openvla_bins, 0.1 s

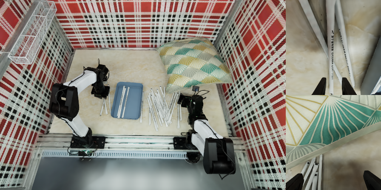R 290 5 986, 6 -54 84, 99 14 2, 87. L -257 15 1004, -1 53 85, 100 9 -4, 23. Camera 944, -1 -48 -88

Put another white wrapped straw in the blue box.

128 128 128 128 128 128 255 128 128 128 128 128 128 70
